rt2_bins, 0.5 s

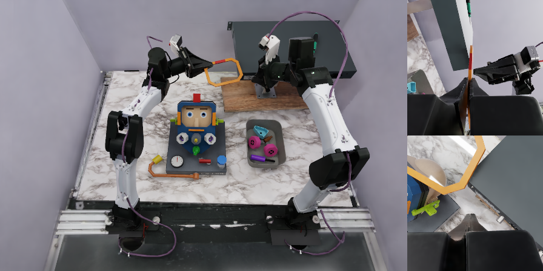R 430 -150 326, 60 63 -49, 72 -70 -1, 0. L 503 18 324, 39 -92 8, -22 -1 98, 5. Camera -164 42 956, 49 -1 -87, -1 -100 1

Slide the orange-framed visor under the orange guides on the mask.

0 88 147 118 108 122 154 255 111 149 120 135 99 114 255
